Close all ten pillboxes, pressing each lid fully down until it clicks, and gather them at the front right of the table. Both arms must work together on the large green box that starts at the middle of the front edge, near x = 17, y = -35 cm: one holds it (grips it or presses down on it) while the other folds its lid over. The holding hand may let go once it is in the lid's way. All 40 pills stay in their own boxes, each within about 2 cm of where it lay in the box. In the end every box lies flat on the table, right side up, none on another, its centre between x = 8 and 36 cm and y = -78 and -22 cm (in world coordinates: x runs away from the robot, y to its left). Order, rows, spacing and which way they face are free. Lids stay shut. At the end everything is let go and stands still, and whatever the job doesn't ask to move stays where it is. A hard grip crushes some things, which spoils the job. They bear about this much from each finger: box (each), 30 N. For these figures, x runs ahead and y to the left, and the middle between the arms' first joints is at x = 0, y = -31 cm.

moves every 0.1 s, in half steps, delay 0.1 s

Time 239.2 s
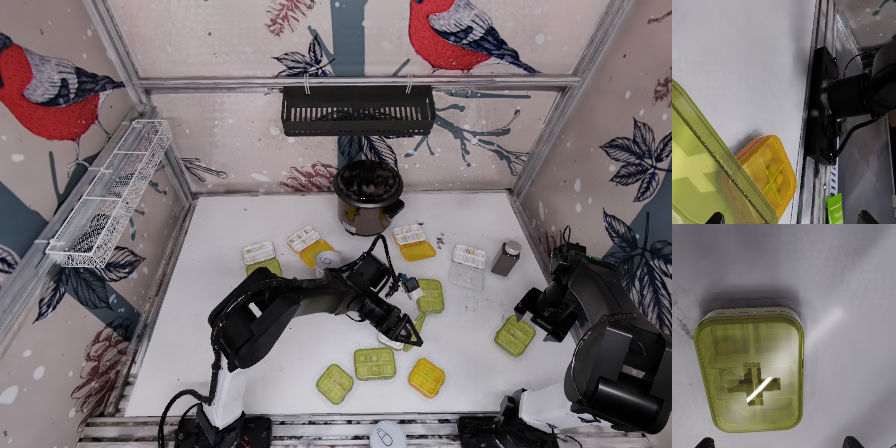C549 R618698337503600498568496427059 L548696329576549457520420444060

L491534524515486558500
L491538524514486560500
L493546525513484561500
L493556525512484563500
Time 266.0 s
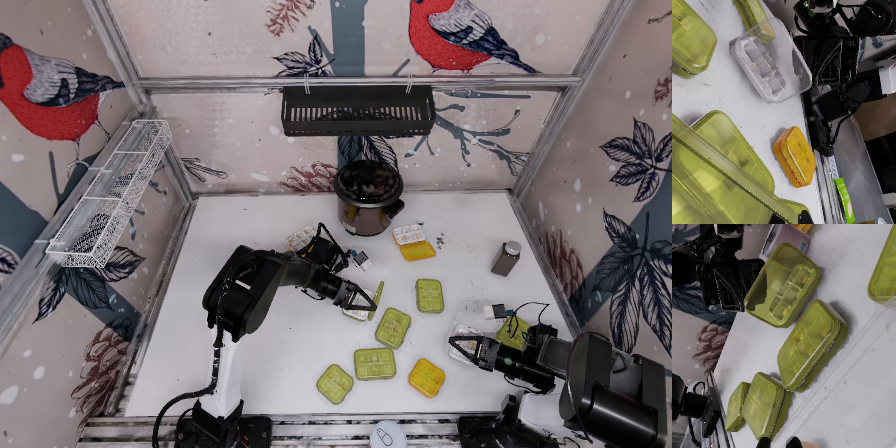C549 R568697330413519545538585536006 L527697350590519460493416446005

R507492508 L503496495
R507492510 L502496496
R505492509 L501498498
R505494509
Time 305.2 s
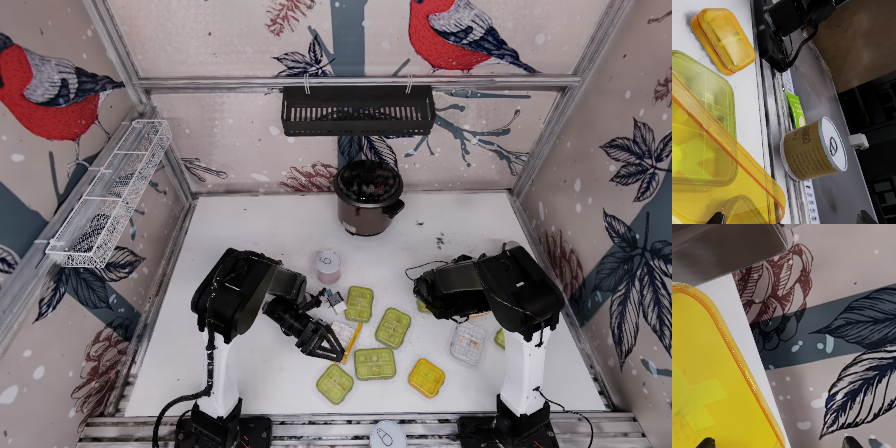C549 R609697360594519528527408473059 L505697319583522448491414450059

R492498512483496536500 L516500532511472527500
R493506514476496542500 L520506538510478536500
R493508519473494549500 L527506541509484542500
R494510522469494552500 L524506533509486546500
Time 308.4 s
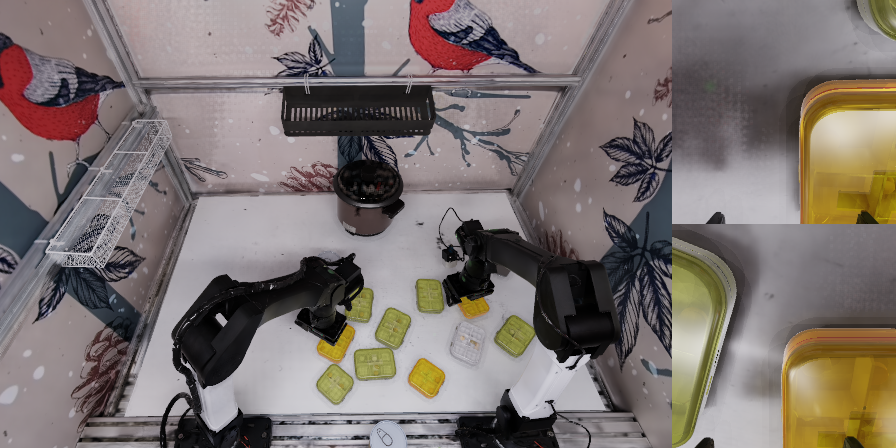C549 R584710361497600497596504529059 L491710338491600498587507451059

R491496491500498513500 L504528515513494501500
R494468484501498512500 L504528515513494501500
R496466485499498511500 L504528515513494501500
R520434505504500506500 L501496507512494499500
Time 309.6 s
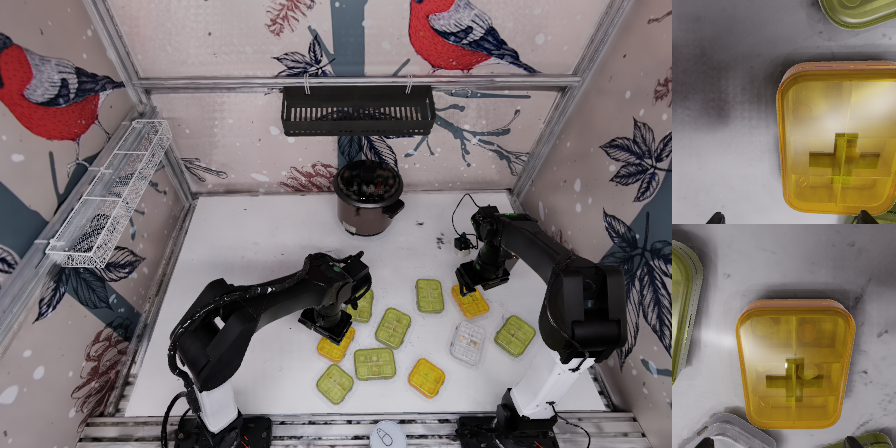C549 R591700363499600496596502529059 L494703337490600498587508451059

R495484506506498505500 L527468504508494488500
R496488505505500504500 L529468505508494488500
R496492505 L529470505508494488500
R497496505 L525474507508494488500
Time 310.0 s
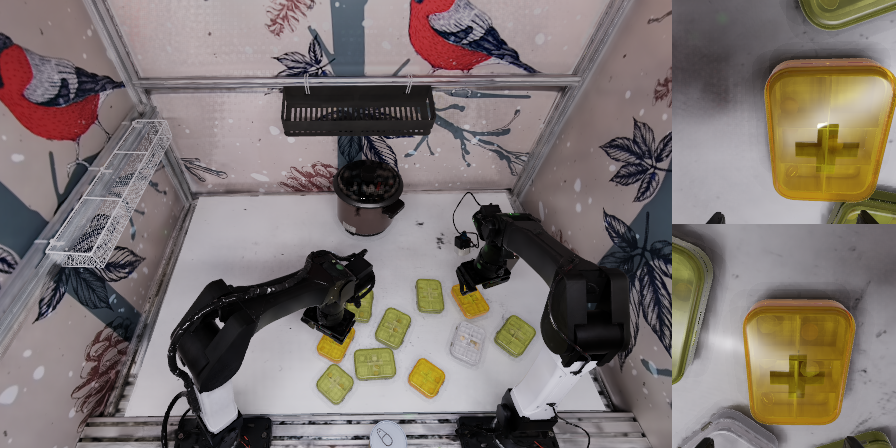C549 R590698364497600498595503530059 L496700336491600498587507451059

R498498504 L521480508508494488500
L518482508507494490500
L518484508508494488500
L517484510510494489500
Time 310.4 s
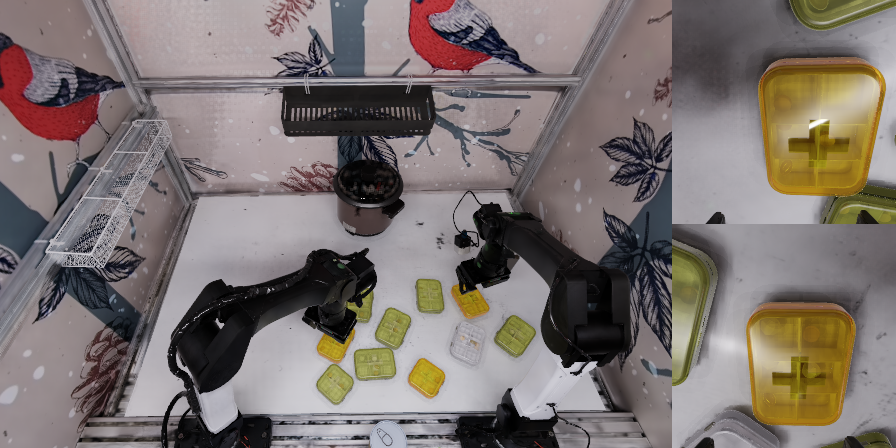C549 R590698364497600499595503530059 L496700336491600497587506451059

L517484510510494489500
L517484510510496489500
L515486509509498491500
L512492508505498494500
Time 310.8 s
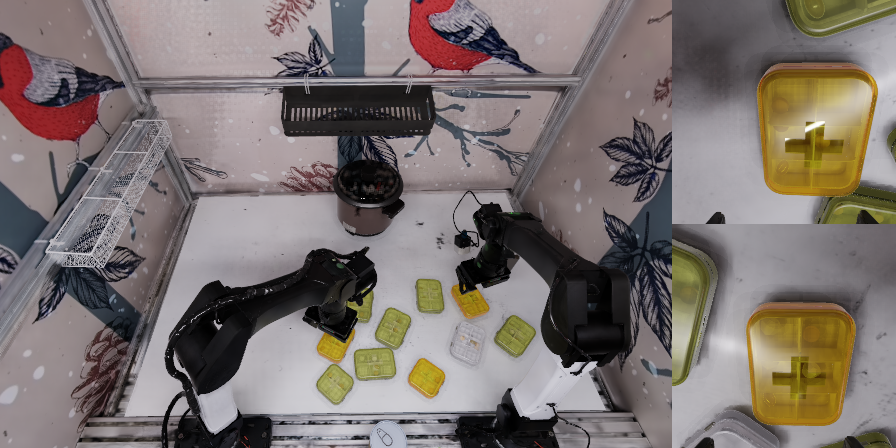C549 R590698364497600499595503530059 L498698336495600500588505453059

L506496505
L503500504
hold
hold
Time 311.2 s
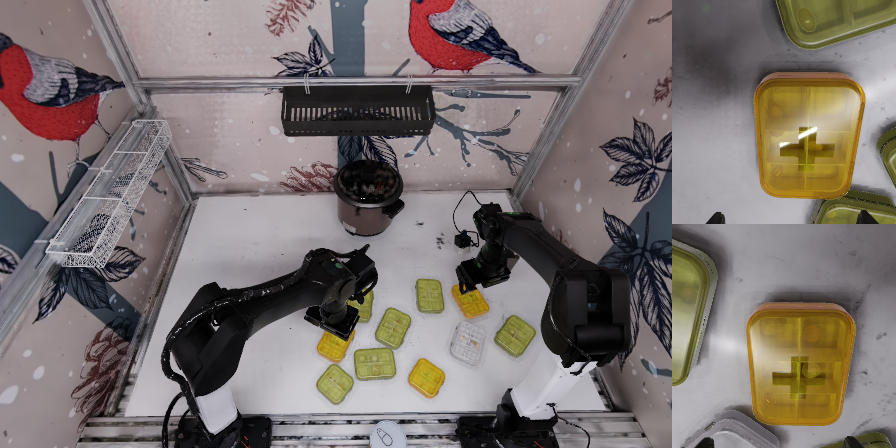C549 R590698364497600499595503530059 L499698337496600501589504454059

hold
R502486481500500500516 L486486487500502500516
R503472460500500500516 L470472475499502502516
R502448424500500500524 L445448452499502502524
R504436392496500500516 L420436430496502505516
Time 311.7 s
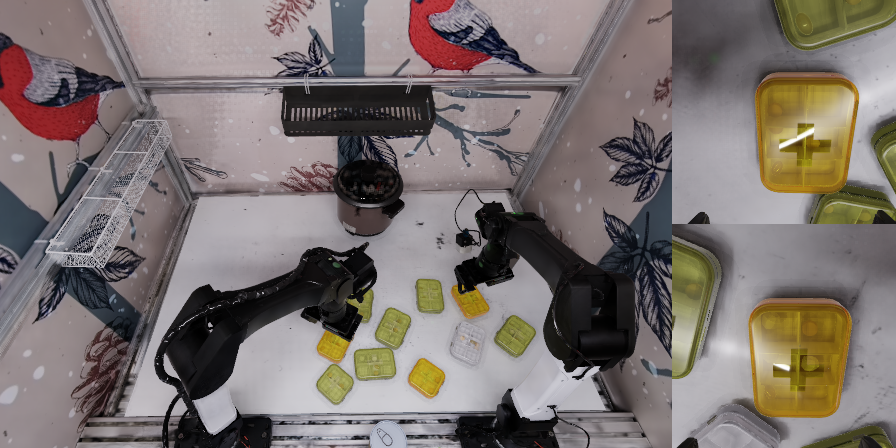C549 R590693361497600503595502530081 L498693336500600504589502454082

R505442385491500500509 L415444423494502508508
R503454395489500499500 L419456427490502511500
R502484426487500500500 L442486449490502513500
R501504452485500500500 L461508466489500515500
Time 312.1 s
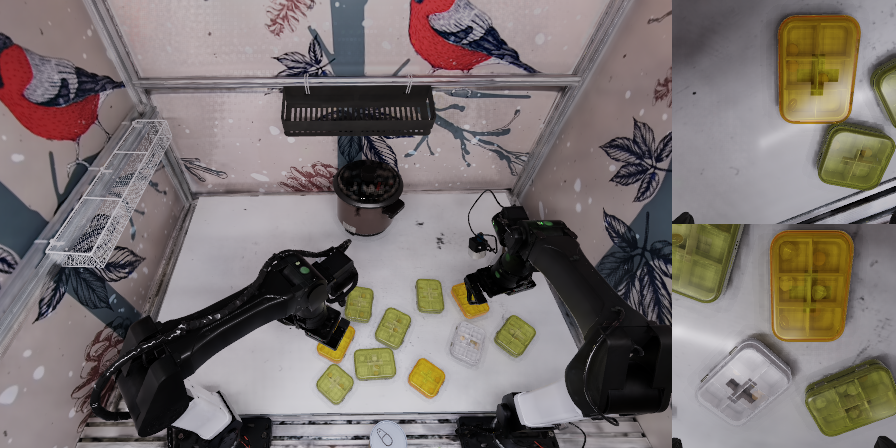C549 R591681348497600506595502530089 L488681327502600506589501454090

R499516473487500500500 L473520477490500513500
R500518482488500501500 L482520483490502511500
R500518485489500499500 L483518485491502509500
R500518487491500500500 L484516486493502510500
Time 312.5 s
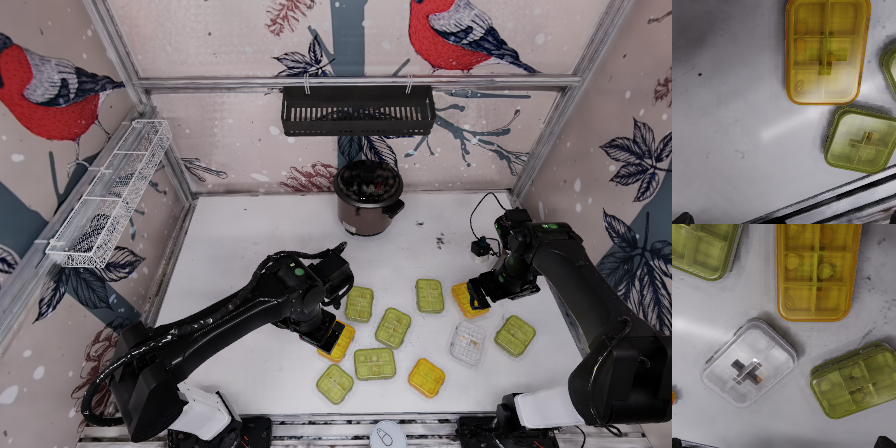C549 R591682346497600503595502530089 L487682326500600504589502454090

R499516488491500500500 L487514490494502508500
R501510494494500499500 L492510494495502506500
R499506497 L497508496
L498506499
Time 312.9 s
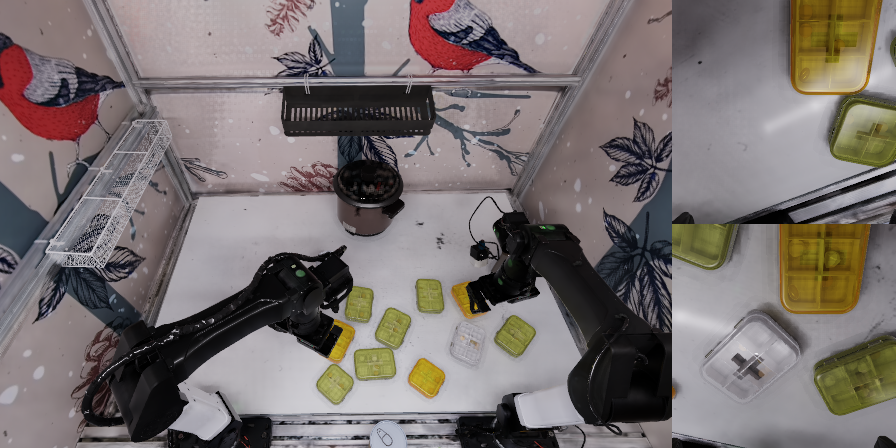C549 R591683344497600500595503530089 L485683325497600501589503454090

hold
hold
hold
hold
hold
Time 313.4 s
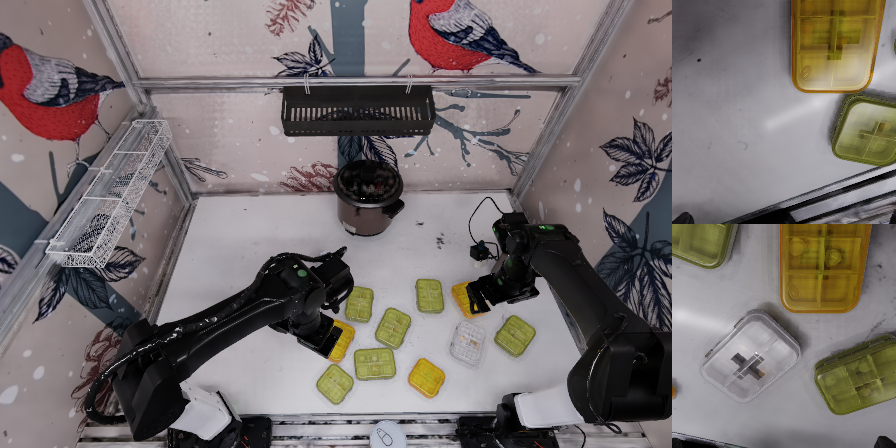C549 R591683344497600500595503530089 L485683325496600501588504453090

hold
hold
hold
hold
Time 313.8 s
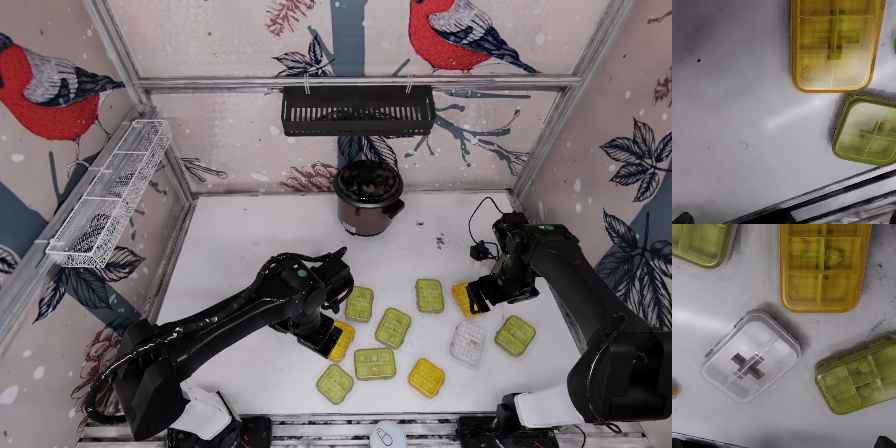C549 R591683344497600500595503530089 L485683325496600501588504453090

hold
hold
hold
hold
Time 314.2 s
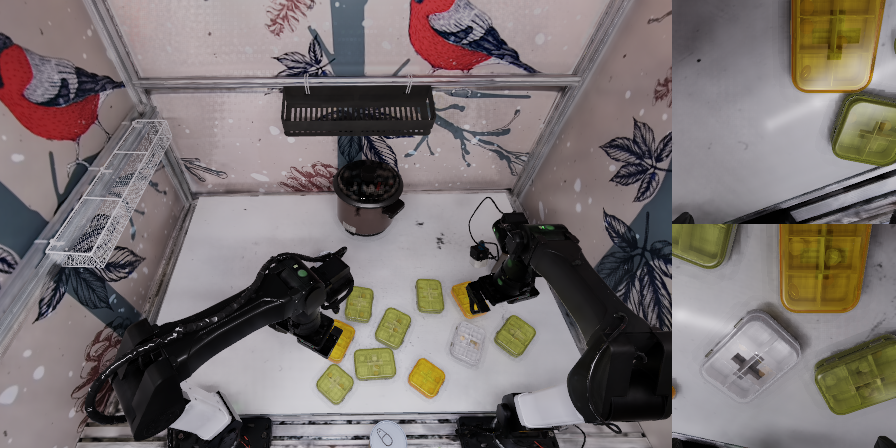C549 R591683344497600500595503530089 L485683325496600501588504453090

hold
hold
hold
hold
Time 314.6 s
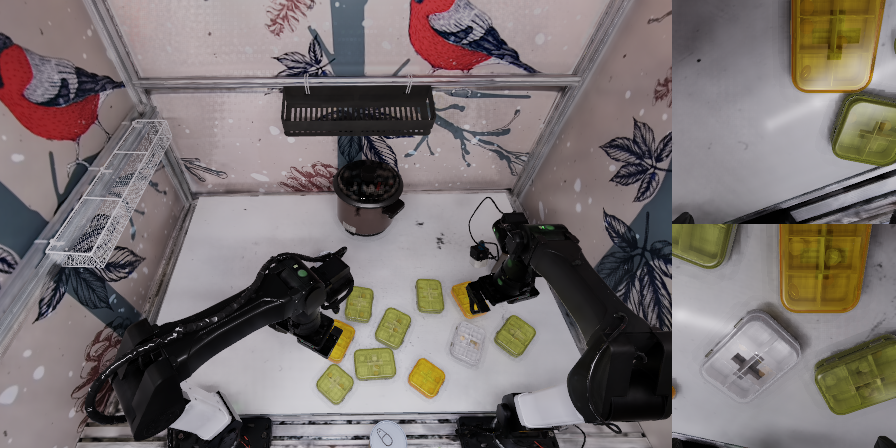C549 R591683344497600500595503530089 L485683325496600501588504453090

done
